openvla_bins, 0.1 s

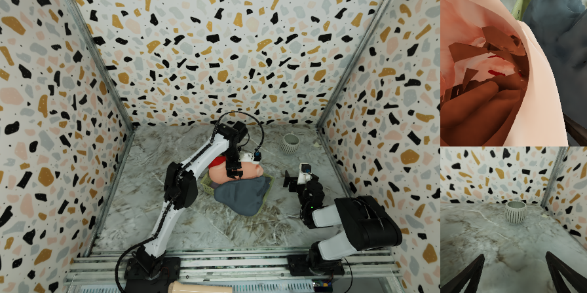R 355 122 912, 7 -59 80, 100 1 -8, 94. L 79 102 892, 28 63 72, -3 76 -65, 94. Camera 875, 0 -64 -77

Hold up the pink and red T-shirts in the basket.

128 128 128 128 128 128 255 128 128 128 129 128 129 255
